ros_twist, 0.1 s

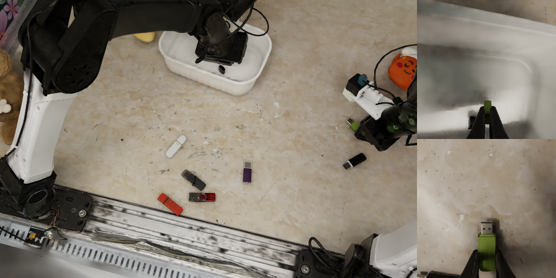R 312 -307 19, 19 25 -95, 79 -61 0, 18. L 419 15 33, 30 -21 -93, -11 -98 19, 6. Camera -90 -55 733, 39 9 -92, 24 -97 0

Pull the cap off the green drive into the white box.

right_twist: {linear: {x: 0.000, y: 0.000, z: 0.000}, angular: {x: 0.00, y: 0.00, z: 0.00}}
right_gripper: {position: 0.000}
left_twist: {linear: {x: 0.000, y: 0.000, z: 0.000}, angular: {x: 0.00, y: 0.00, z: 0.00}}
left_gripper: {position: 0.000}
